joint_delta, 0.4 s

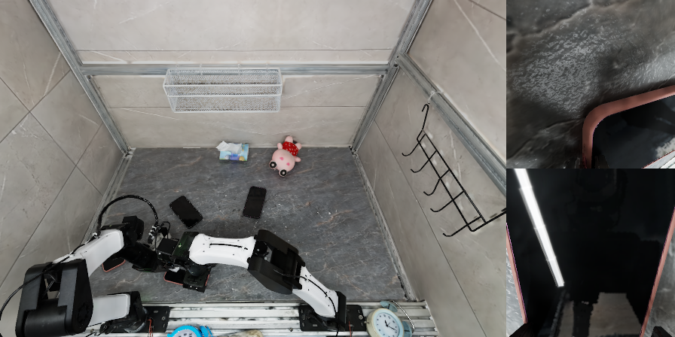R joints 74 129 103 -64 1 -5, 125 110 25, 0 -1 -100, 98 -20 1, 71. L joints 6 76 32 -54 26 19, 150 247 21, -9 -45 -89, -17 -87 46, 12. Camera -117 -57 888, 64 -1 -77, -1 -100 0

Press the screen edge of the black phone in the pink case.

R503488496492497499501 L475483485510477472499
